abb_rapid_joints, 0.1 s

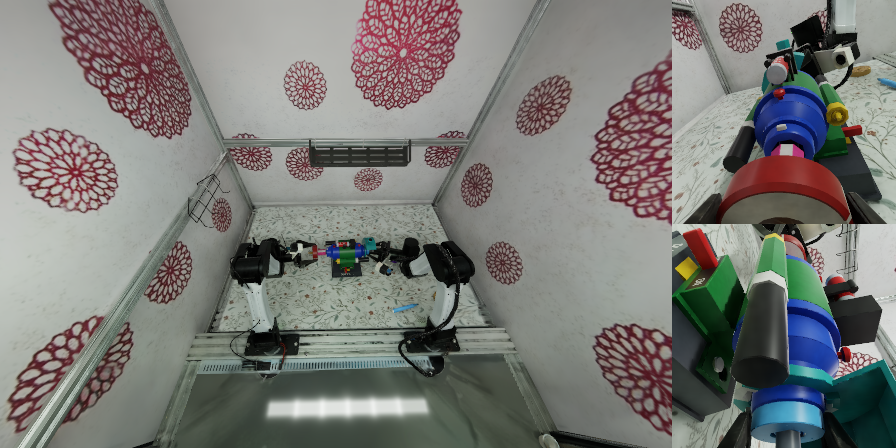R joints 8 116 37 68 -66 -85, 356 -99 104, 27 96 -6, 23 0 97, 39. L joints 4 120 40 74 86 21, 345 159 109, 12 -99 0, -96 -11 -27, 71. Camera -137 65 878, 65 -1 -76, -2 -100 0
T_ROB_R: MoveAbsJ [7.6,116.3,37.3,68.4,-65.7,-85.4], vmax, fine, tool0;
T_ROB_R: g_MoveTo 39.1;
T_ROB_L: MoveAbsJ [4.0,120.2,40.1,74.1,86.5,21.1], vmax, fine, tool0;
T_ROB_L: g_MoveTo 70.6;

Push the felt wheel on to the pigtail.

T_ROB_R: MoveAbsJ [7.5,116.2,37.1,68.7,-65.3,-86.6], vmax, fine, tool0;
T_ROB_R: g_MoveTo 0.0;
T_ROB_L: MoveAbsJ [3.5,119.7,40.2,69.1,85.2,-15.9], vmax, fine, tool0;
T_ROB_L: g_MoveTo 68.4;
